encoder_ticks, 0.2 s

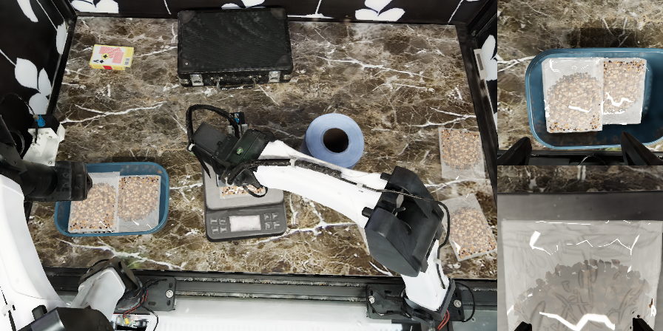R joints 60 124 100 -55 16 50, 269 74 65, 32 4 -95, 14 -99 1, 59. L joints 34 65 62 -74 8 29, 189 401 171, 25 1 -97, 7 -100 1, 75. Camera -1 53 821, 35 0 -94, 3 -100 1
2736,3455,3181,1421,2224,2616,59,2434,2787,2750,1210,2135,2375,75

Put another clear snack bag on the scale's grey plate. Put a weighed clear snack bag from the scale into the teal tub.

2736,3455,3186,1411,2226,2616,95,2434,2787,2750,1210,2135,2375,75
